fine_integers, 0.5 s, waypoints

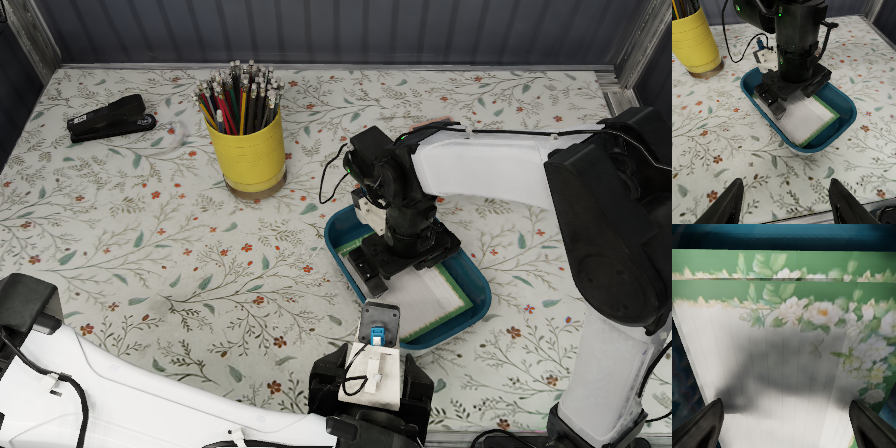R 249 -116 39, -1 -1 -100, 52 -85 0, 89. L 67 -69 182, 85 -14 -50, -16 -99 0, 59. Camera -129 -41 704, 57 3 -82, 2 -100 -2
24944,-11599,3872,30173,8481,-274,8920,6728,-6870,18192,26486,-2166,15271,5883

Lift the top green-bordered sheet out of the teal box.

24773,-12104,3077,30086,8306,-434,8920,6726,-6882,18209,26496,-2162,15253,5834
